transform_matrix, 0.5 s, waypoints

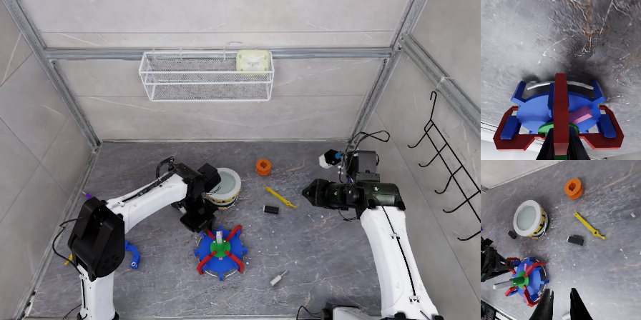R 299 -252 250, 53 42 -74, 9 -89 -45, 18. L 273 46 86, -17 -19 -97, 73 -68 1, 10. Camera -120 -51 885, 65 -1 -76, -2 -100 0
right matrix: 0.844 0.085 0.529 0.299 -0.175 -0.890 0.422 -0.252 0.506 -0.449 -0.736 0.250; gripper: 0.018
left matrix: 0.663 0.730 -0.166 0.273 0.706 -0.684 -0.185 0.046 -0.249 0.006 -0.968 0.086; gripper: 0.010

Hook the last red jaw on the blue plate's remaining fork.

right matrix: 0.847 0.085 0.525 0.299 -0.171 -0.891 0.420 -0.252 0.504 -0.445 -0.740 0.251
left matrix: 0.657 0.735 -0.167 0.265 0.712 -0.678 -0.185 0.041 -0.249 0.003 -0.969 0.084; gripper: 0.000
